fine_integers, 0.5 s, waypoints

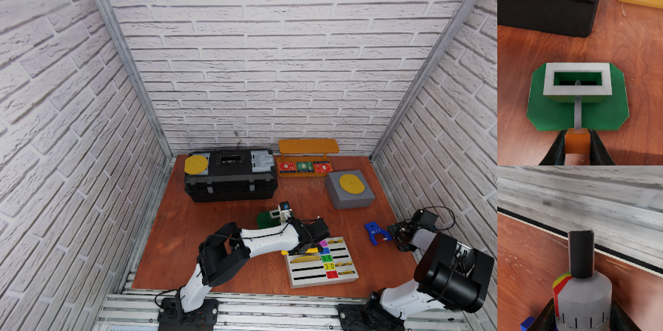R 284 -506 26, 42 -25 -87, -88 -32 -34, 45. L 280 -30 91, 65 17 -74, 24 -97 -1, 20. Camera -91 82 894, 65 3 -76, 3 -100 -2
28398,-50583,2595,-23881,17949,-7841,4544,28032,-3016,9110,-28285,-3465,-10809,1984

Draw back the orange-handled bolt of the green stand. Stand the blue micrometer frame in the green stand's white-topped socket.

28403,-50581,2597,-23879,17950,-7842,0,26386,-3262,9211,-28306,-3336,-10791,0
